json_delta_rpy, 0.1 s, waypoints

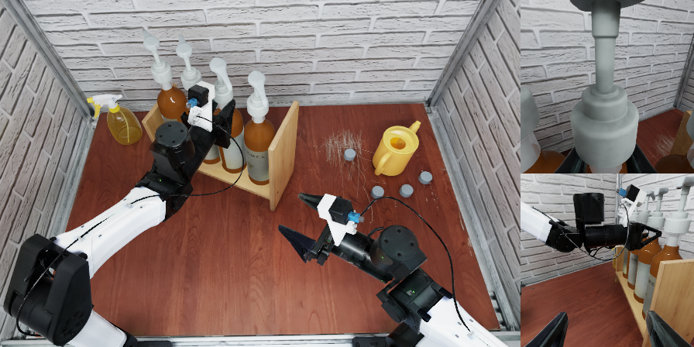R 220 -75 297, 55 84 2, 84 -55 -1, 70. L 477 68 326, 90 -43 2, -43 -90 0, 32. Camera -49 -22 892, 52 2 -86, -2 -100 -3

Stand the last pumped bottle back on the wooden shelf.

{"right": {"position": {"x": -1.0, "y": -0.1, "z": 0.2}, "rotation": {"roll": -0.3, "pitch": -0.1, "yaw": 0.1}, "grip": 0.80}, "left": {"position": {"x": -1.8, "y": 0.3, "z": 1.0}, "rotation": {"roll": 0.5, "pitch": 1.2, "yaw": 0.0}, "grip": 0.68}}
